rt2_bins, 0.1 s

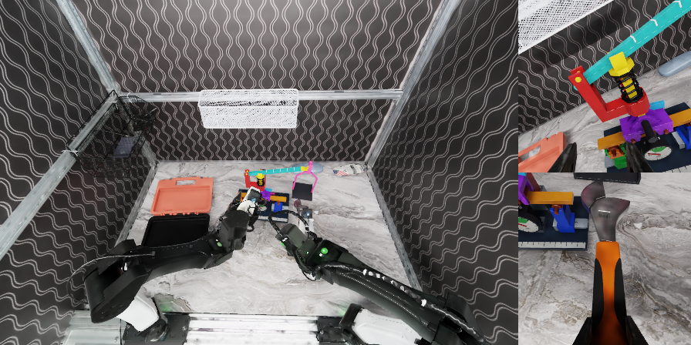R 249 -165 157, 69 -7 -72, -9 -100 1, 26. L 369 31 220, 98 -10 -16, -16 -90 -41, 44. Camera -82 -44 870, 66 4 -75, 3 -100 -3

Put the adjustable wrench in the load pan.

0 128 128 128 128 128 128 255 131 117 128 122 129 120 137
